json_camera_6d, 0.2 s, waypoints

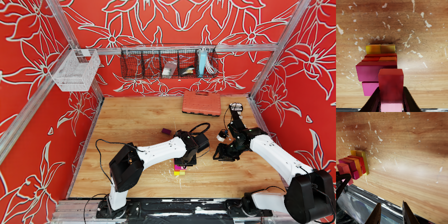R 248 232 778, -45 58 68, 90 28 34, 32. L 81 259 796, 2 55 84, 100 0 -2, 28. Camera 869, -2 -63 -78
{"right": {"position": [0.248, 0.232, 0.778], "rotation": [-0.006, -0.762, 0.647, 0.895, 0.284, 0.343], "gripper": 0.032}, "left": {"position": [0.081, 0.259, 0.796], "rotation": [0.010, -0.838, 0.545, 1.000, 0.000, -0.019], "gripper": 0.028}}

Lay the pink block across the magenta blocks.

{"right": {"position": [0.247, 0.231, 0.778], "rotation": [0.000, -0.764, 0.645, 0.896, 0.286, 0.339], "gripper": 0.032}, "left": {"position": [0.083, 0.262, 0.798], "rotation": [-0.002, -0.849, 0.528, 1.000, -0.010, -0.011], "gripper": 0.014}}
